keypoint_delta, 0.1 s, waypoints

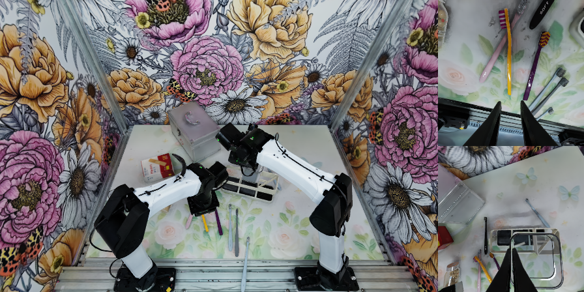R 96 660 501, 13 83 54, 95 5 -31, 5. L -57 795 350, 0 100 -1, 95 1 32, 30. Camera 883, 0 76 65, 100 0 0

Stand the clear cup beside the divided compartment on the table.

R510460493499496504490497508 L501500499502500503494500500
